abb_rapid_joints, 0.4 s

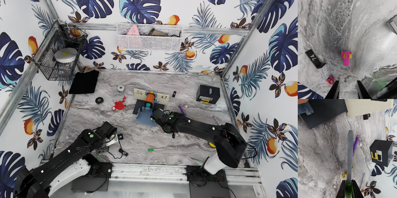R joints 52 91 59 -46 43 -7, 278 -137 117, 62 -31 -72, 56 -47 68, 10. L joints -36 47 29 -63 -16 36, 134 265 73, 29 13 -95, -89 -32 -32, 26. Camera -144 17 936, 56 0 -83, 3 -100 2
T_ROB_R: MoveAbsJ [52.0,91.3,59.2,-46.5,43.3,-6.6], vmax, fine, tool0;
T_ROB_R: g_MoveTo 10.4;
T_ROB_L: MoveAbsJ [-36.0,46.5,29.4,-62.9,-15.9,35.7], vmax, fine, tool0;
T_ROB_L: g_MoveTo 25.7;

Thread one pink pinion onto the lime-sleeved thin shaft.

T_ROB_R: MoveAbsJ [62.2,99.6,64.2,-36.7,64.1,-10.0], vmax, fine, tool0;
T_ROB_R: g_MoveTo 0.0;
T_ROB_L: MoveAbsJ [-36.7,47.1,29.1,-62.2,-17.5,34.6], vmax, fine, tool0;
T_ROB_L: g_MoveTo 25.5;
